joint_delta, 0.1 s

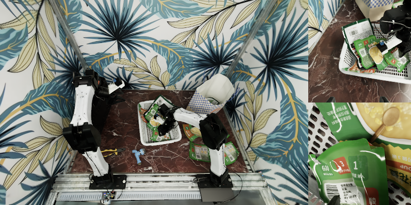R joints 38 119 86 -53 -14 -3, 292 -20 40, -11 24 -96, 65 -71 -26, 49. L joints 9 107 118 -85 53 75, 393 231 313, 28 -75 -60, -95 -31 -6, 50. Camera -103 64 880, 62 -2 -78, -1 -100 2

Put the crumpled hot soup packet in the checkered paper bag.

R501488499500500502501 L500500500500500500501
